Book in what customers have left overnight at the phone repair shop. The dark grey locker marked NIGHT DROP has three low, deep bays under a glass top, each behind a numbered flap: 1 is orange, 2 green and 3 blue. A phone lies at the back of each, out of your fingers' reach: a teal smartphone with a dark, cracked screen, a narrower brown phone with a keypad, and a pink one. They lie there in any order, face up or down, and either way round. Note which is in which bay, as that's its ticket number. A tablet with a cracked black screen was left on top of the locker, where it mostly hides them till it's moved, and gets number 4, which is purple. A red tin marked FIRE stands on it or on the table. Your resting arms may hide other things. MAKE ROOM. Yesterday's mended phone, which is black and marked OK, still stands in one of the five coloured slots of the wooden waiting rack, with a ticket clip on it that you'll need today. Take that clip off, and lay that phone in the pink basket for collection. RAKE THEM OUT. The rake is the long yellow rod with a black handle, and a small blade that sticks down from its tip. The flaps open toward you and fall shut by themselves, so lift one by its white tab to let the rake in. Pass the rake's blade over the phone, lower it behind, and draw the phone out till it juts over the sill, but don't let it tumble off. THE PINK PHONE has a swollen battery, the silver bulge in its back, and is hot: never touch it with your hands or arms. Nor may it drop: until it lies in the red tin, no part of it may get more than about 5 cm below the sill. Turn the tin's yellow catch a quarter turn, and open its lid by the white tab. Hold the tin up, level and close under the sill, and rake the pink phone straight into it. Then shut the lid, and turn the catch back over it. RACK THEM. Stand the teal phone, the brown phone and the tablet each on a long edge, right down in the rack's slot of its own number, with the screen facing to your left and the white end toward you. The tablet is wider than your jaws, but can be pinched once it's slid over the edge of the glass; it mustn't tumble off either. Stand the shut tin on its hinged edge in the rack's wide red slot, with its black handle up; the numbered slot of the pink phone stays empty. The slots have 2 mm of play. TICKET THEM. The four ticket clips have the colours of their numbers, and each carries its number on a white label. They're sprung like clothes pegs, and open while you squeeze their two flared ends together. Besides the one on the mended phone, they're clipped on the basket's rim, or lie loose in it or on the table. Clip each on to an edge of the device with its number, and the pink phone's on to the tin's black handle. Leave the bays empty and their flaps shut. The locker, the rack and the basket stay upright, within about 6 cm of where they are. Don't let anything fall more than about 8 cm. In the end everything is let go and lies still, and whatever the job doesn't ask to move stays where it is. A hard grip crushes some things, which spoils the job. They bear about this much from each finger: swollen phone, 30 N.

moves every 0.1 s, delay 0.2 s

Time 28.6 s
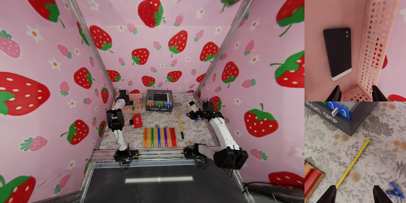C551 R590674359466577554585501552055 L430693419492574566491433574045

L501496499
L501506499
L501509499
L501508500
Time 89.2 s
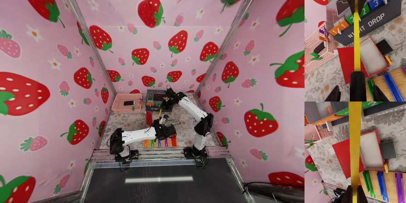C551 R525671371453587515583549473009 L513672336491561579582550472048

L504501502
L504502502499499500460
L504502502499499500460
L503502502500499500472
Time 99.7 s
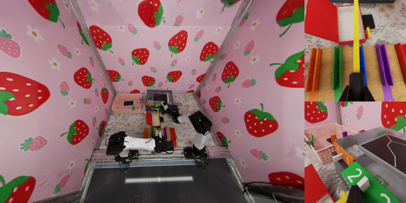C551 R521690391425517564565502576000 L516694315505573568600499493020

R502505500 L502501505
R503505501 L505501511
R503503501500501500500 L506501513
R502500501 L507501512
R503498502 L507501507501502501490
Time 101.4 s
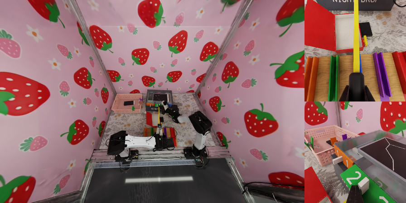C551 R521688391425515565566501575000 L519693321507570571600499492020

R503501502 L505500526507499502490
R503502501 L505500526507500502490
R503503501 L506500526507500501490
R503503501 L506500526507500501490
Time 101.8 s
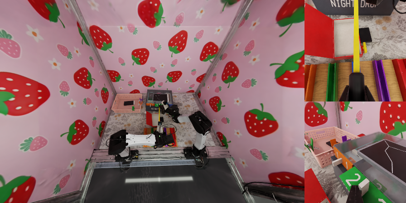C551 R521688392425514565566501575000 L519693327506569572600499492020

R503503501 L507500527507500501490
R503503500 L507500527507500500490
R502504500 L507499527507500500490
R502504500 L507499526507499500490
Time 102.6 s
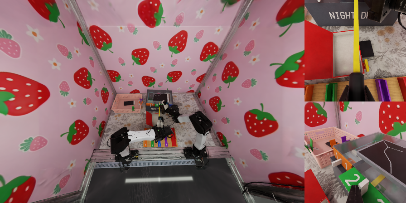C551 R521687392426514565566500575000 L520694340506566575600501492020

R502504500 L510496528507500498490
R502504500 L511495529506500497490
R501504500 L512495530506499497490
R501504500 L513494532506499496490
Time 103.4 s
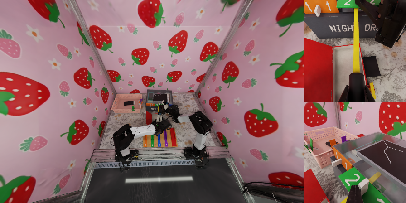C551 R522687392426514565566501575000 L519695355503564577600503493020

R538493483 L517490533504501495490
R525493473502492501500 L516489535504501495490
R514488468504488502500 L515492533503501495490
R496480472506485503500 L515493536503501495490
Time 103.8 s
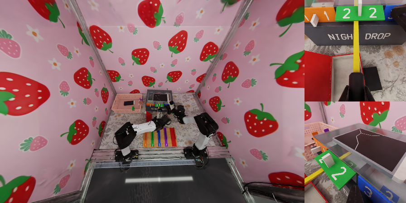C551 R544692392437521574576503564000 L520694363503564577600503493020

R483478478508485503500 L516493537503501495490
R474480483508485503500 L516493533503502496490
R472483483507485503500 L514495529502502496490
R473484483507485503500 L513496524502502497490
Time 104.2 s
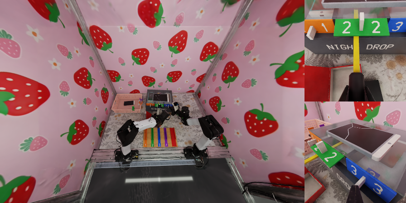C551 R550691390437521574576503564000 L520694372503564577600503494020

R473484483506485503500 L512497522501502497490
R475484484506486503500 L511498520501501497490
R480486487506489503500 L511498518
R487488491505492502500 L510499515
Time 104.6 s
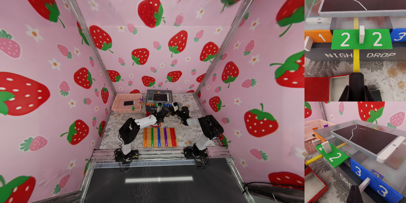C551 R546690388432520571572502569000 L521693377504565576600503493020

R494493495503496502500 L510499512
R497497498 L509500510
L510500507498501498490
L510500506496501498490
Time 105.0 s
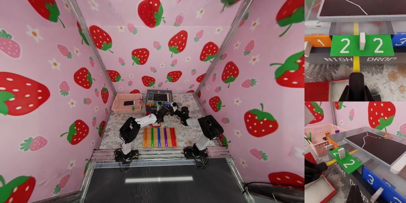C551 R543686386427514567567500574000 L521693379504565576600503493020

R501502501 L508501505493501499490
R501503501 L505505503490500500490
R501502501 L504506503489500500490
R501502501 L502506503487499500490
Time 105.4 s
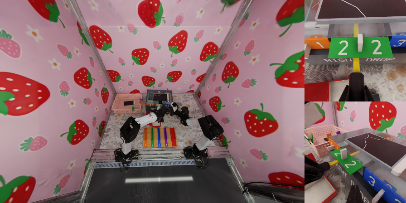C551 R543686385426514566567500574000 L521691380504569573600503492020

R501502501 L502508501490499499490
R501502501 L503509500493499499490
R501502501 L503510500496499499490
R501502501 L503510501496499499490
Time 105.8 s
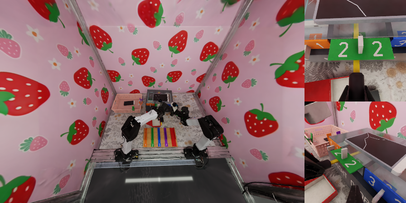C551 R543686385426514566567500574000 L521690380503574567600503492020

R501502500 L503510501496499499490
R501502500 L503510501496499499490
R501502500 L503510500497500499490
L502509500
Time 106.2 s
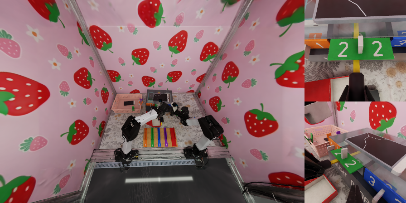C551 R543686385426514566567500574000 L521690380503574567600503492020

L501509499
L500509499
L499507498
L499506498
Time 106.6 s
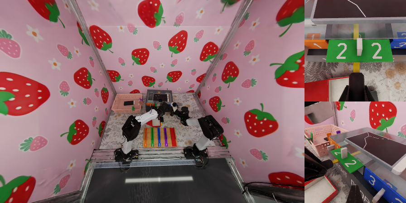C551 R543687385426515566567501574000 L522691381503574567600502493020

L499505497
L499504497
L499504497
L499504497
L499504497
L499504497
L499504498
L499503498
L499503498
L500502498
L500501499
hold
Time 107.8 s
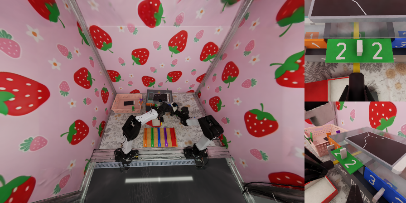C551 R543687385427515566567501574000 L522692381503575566600502493020

hold
R500500485499495495540 L500500497496500501490
R499501470497490491540 L500500495492500501490
R499500465497489490540 L501499495491500501490
R496506464497484488540 L505497496492500500490
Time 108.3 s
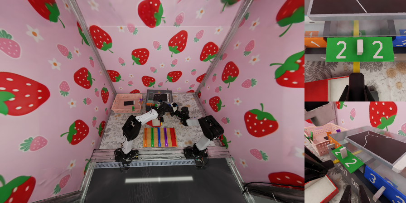C551 R543687382426518565566501575038 L522693381503576564600503493020

R495519464495480486537 L508498497493500500490
R494534468493477486519 L506497493494500499490
R493539472493475487500 L504497490495500499490
R492541481494473490500 L501496487496500499490
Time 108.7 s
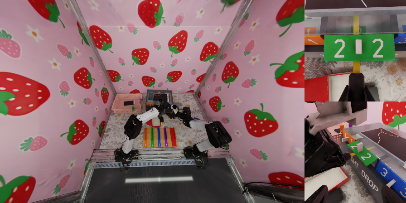C551 R543688373420528553554495584081 L522693380501581559600504493020

R490543487495471492500 L498495486496500499490
R489544490496471496500 L496493482497500499490
R489544489497470500500 L496492477
R489543488497471505500 L496490473498500499490
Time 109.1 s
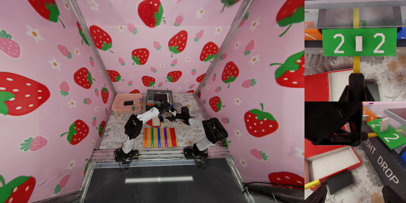C551 R542702370414540532534497594082 L522694379501583556600504493020

R490541489498471509500 L497486472
R492526489499478509500 L499484479
R494510490500485508500 L499484479501499497490
R496496490501491506500 L499483479501499497490
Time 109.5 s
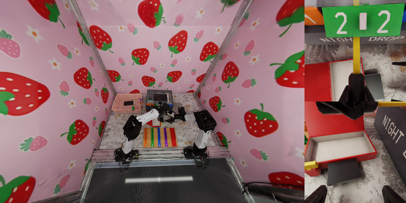C551 R539717370409540510512501599082 L520696371500585552600505492020

R497493494501493506500 L498483476
R498495496499495505500 L498482474501499498490
R498495497499496504500 L498482474
R499498497498497503500 L498483475502499498490
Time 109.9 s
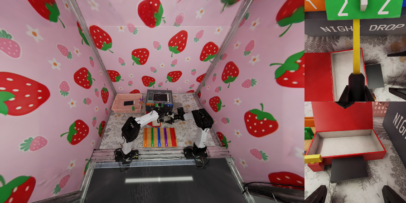C551 R539717368407537506506500600082 L519696365500586550600505492020

R499501497498498502500 L498483477502499497490
R500503497 L499483479502498497490
R500503499 L500483481502498497490
L501483483503498497490
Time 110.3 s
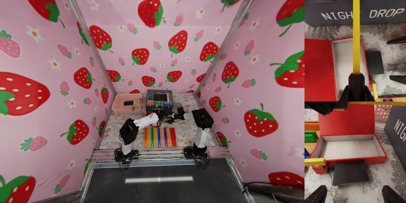C551 R538716367406534503503500600082 L519695358499587549599506492020

L501483487503499496490
L501483489503499496490
L502483490503499496490
L503483489503499496490
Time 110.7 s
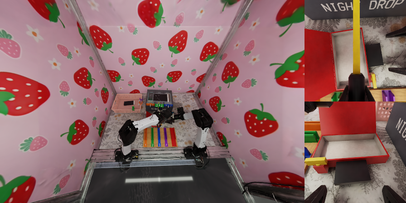C551 R538716367406534502503501600082 L519695354498588548599506492020

L503484491503499496490
L505484493505499495490
L508485495507499494490
L508485496507500494490
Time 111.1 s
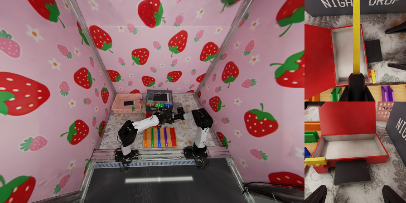C551 R538716367406534502503501600082 L519695351498588547600506493020

L508484498506500494490
L507482500506500494490
L507482501505500494490
L507482501505500494490
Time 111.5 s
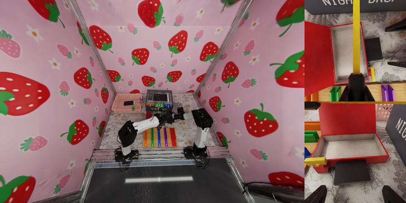C551 R538716367406534502503501600082 L519696350498587549600506493020

L507482501505500494490
L507482501505500494490
L505485503505500495490
L504487506506499496490
L503491508505498497490
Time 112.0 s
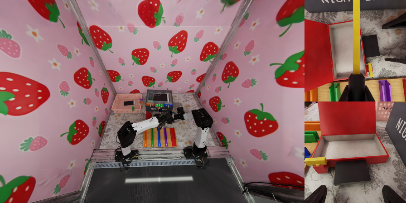C551 R538716367406534502503501600082 L520694348501588548600504491020

L503494508505498498490
L502495507504498499490
L501496506504499500490
L501496506503499500490
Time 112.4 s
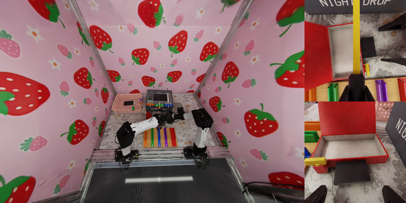C551 R538716367406534502503501600082 L521692348503587549600502492020

L501496506503499500490
L501496506503499500490
L501496506503499500490
L501496506503499500490
L501496505503499500490
L501496505503499500490
L501496505503499500490
L501497505
L501497505
L501497504
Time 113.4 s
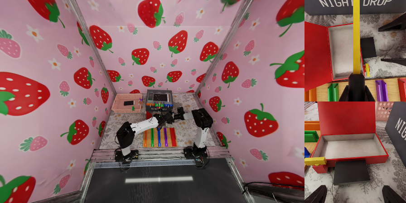C551 R538716367406534503503501600082 L521692348502587550600502492020

L502498503
L502499501
hold
L502501499
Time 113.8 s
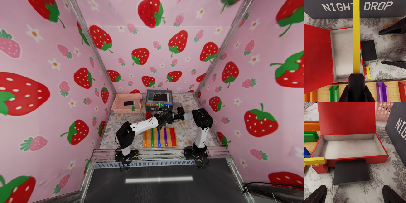C551 R538716367406534503503501600082 L521691350502585552600503493020

L502501499
L501501499
L501501499
hold
L501501499
L501501499
L501501499
L501502499501501499490
L501502500503501499490
R495505498499499500511 L501502501505500499490
R489510497499498500511 L499502501506500499490
R486511497499497500506 L497501501507500500490
